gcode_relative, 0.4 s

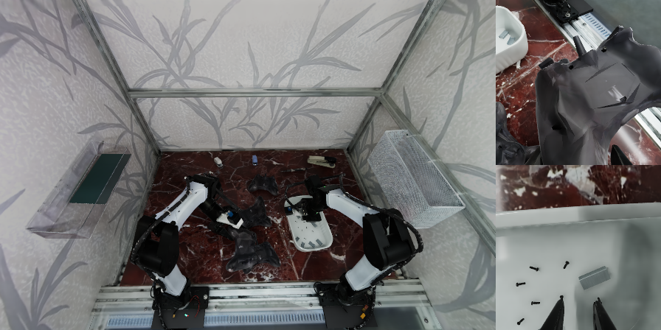R 301 -199 43, 8 17 -98, 99 7 10, 23. L 189 104 165, -46 -64 -62, -83 56 3, 51. Camera -82 64 912, 62 -2 -79, -2 -100 0

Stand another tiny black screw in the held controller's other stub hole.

T1 G91 G1 X0.1 Y-0.5 Z-5.4 A-0.4 B0.2 C-0.2 S22.9
T2 G91 G1 X0.0 Y0.0 Z0.0 A0.0 B0.0 C0.0 S12.1
